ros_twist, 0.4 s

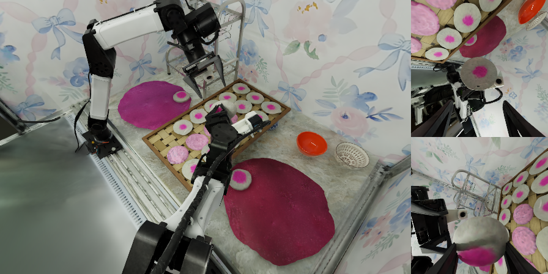R 310 -90 238, 74 67 -5, 26 -35 -90, 64. L 316 -29 297, -12 -77 -62, 78 -46 43, 76. Camera -20 -375 672, 41 46 -79, 74 -67 0

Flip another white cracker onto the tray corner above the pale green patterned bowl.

right_twist: {linear: {x: -0.011, y: 0.010, z: -0.004}, angular: {x: -0.01, y: 0.00, z: 0.03}}
right_gripper: {position: 0.053}
left_twist: {linear: {x: 0.005, y: -0.004, z: 0.002}, angular: {x: 0.00, y: -0.02, z: 0.01}}
left_gripper: {position: 0.077}
